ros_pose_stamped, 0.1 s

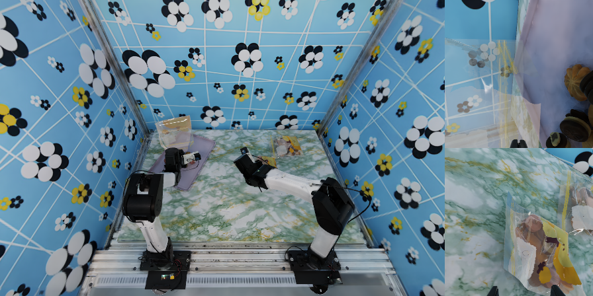R 388 -89 127, 75 -21 -62, 13 -88 46, 39. L 499 297 105, 92 2 -39, -38 -9 -92, 2. Camera -117 67 886, 63 0 -77, 0 -100 -1
right_pose: {position: {x: 0.3884, y: -0.0890, z: 0.1268}, orientation: {x: 0.887, y: 0.157, z: 0.390, w: 0.188}}
right_gripper: {position: 0.0394}
left_pose: {position: {x: 0.4987, y: 0.2965, z: 0.1055}, orientation: {x: -0.618, y: 0.558, z: -0.404, w: 0.378}}
left_gripper: {position: 0.0021}

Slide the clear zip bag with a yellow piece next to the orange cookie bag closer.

right_pose: {position: {x: 0.4051, y: -0.0899, z: 0.0959}, orientation: {x: 0.858, y: 0.283, z: 0.356, w: 0.239}}
right_gripper: {position: 0.0393}
left_gripper: {position: 0.0000}
